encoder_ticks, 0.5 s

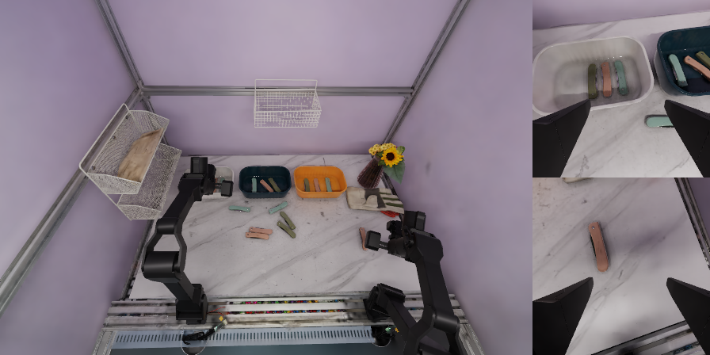R joints -21 51 39 -57 0 -1, 179 -373 94, 34 -13 -93, -35 -94 0, 85. L joints -1 95 71 -28 4 6, 438 282 138, 61 -9 -79, -14 -99 0, 85. Camera -123 84 881, 63 -2 -77, -2 -100 1
1805,2627,2490,1402,2043,2036,85,2033,3131,2856,1731,2097,2112,85

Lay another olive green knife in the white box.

1805,2627,2490,1402,2043,2036,85,2024,3054,2786,1764,2106,2115,86
